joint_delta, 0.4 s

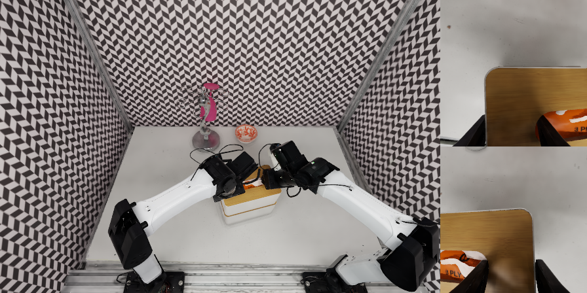R joints 35 82 73 -50 2 23, 300 -102 194, 44 26 -86, 23 -96 -17, 53. L joints -52 94 88 -67 -17 -67, 261 54 187, 39 -4 -92, 27 -95 15, 55. Camera -118 69 890, 63 1 -77, 0 -100 -1

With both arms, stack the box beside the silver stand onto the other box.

R503497500501506497522 L502502497500502504520
